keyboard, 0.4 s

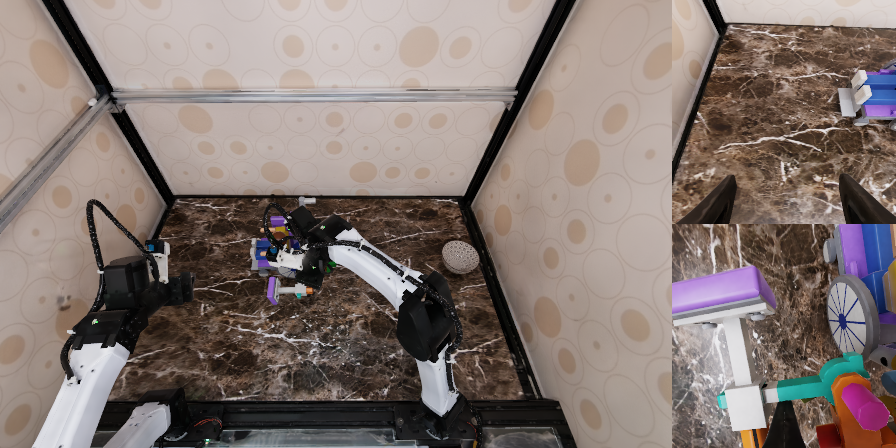R -77 733 414, -29 95 9, 18 -3 98, 0. L -386 679 383, -5 65 76, 100 -1 7, 74. Camera 888, 1 77 64, 100 -1 0

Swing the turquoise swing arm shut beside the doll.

R> a20 f1 w3 e9
